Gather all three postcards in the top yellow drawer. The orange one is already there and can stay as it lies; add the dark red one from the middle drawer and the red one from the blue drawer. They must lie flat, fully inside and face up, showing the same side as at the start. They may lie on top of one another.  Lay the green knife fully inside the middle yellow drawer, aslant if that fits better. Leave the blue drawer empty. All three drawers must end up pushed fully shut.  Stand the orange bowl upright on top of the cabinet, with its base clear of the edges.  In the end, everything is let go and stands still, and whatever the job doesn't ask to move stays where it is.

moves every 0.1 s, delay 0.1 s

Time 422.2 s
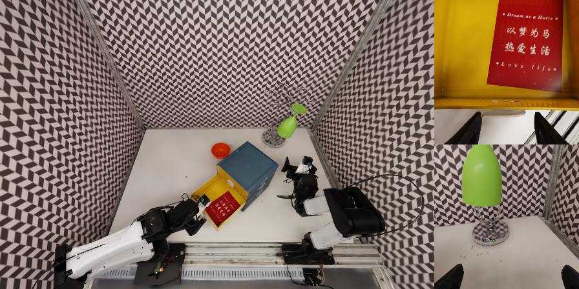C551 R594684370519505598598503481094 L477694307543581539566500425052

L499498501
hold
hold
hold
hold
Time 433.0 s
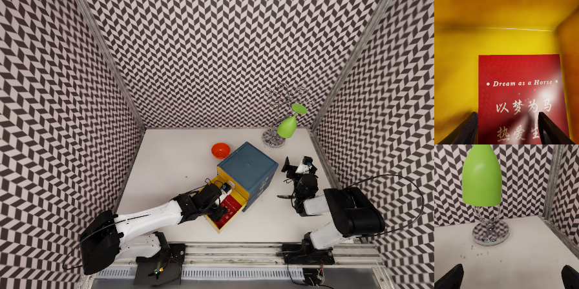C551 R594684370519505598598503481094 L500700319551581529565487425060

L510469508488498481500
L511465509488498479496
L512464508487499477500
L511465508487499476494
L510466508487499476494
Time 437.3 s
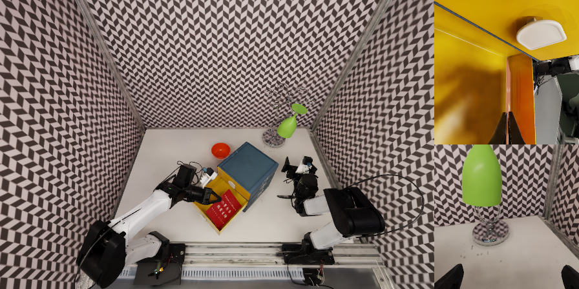C551 R594684370519505598598503481094 L499683321586552498545423454001

L497447496
L495437495
L493434493497501500500
L492434491496501500500
L491436489495501501500
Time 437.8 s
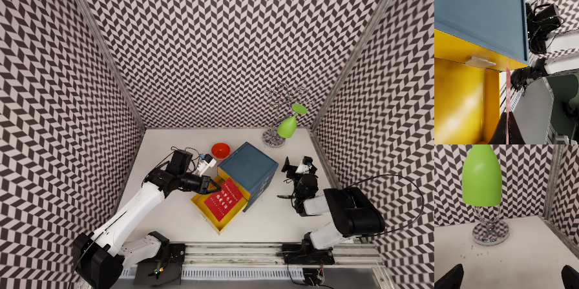C551 R594684370519505598598503481094 L498655322587550500543424451001

L504457500494501501500
L517478511494500501500
L527495521493499501500
L522501517494498501500
L524498523
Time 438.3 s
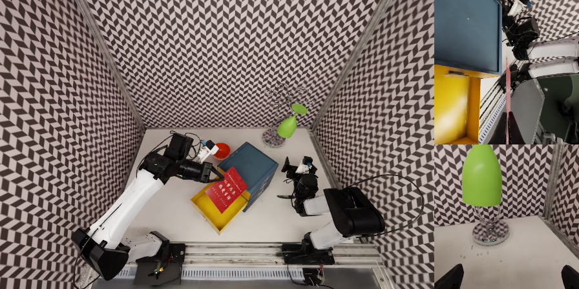C551 R594684370519505598598503481094 L503644325586551497544422455001

L527497528502498498500
L535499534502499498500
L528501529502498498500
L528501529502498498500
L529499529503498498500
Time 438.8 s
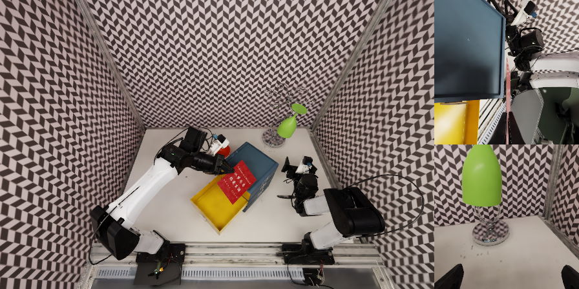C551 R594684370519505598598503481094 L511646333586551497545422457001

L535500535503499498500
L528502528503499498500
L521509522502500499500
L516512517501501500500
L514511514
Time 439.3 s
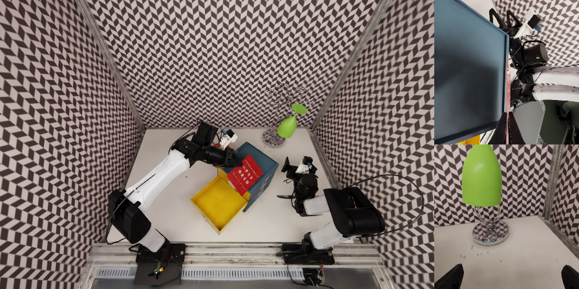C551 R594684370519505598598503481094 L520649342586551498545422457001

L512512511501502499500
L508507506502502499514
L507504503503502498505
L507503502502502499500
L507503501
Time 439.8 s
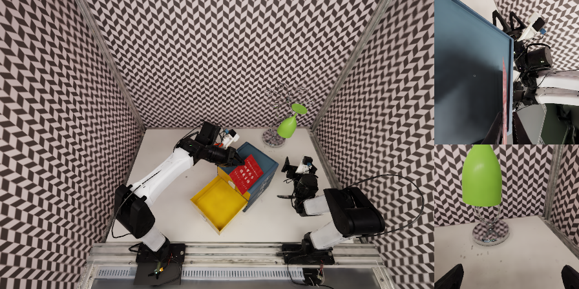C551 R594684370519505598598503481094 L522651344586551497545422457006

L505505501503502501513
L504507502504502502513
L501514505507502506517
L499521508510502509510
L497525509511501510505
